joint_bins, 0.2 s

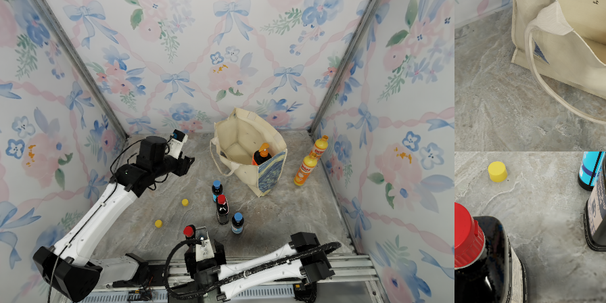R joints 102 102 85 -71 52 90, 62 47 198, 76 19 -63, 20 -98 -5, 74. L joints -25 77 78 -37 4 2, 353 116 308, 69 -43 -58, -52 -85 2, 56. Camera -90 -32 918, 61 -1 -80, -3 -100 -1

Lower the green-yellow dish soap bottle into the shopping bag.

129 143 149 131 122 118 203 140 117 122 122 126 127 154
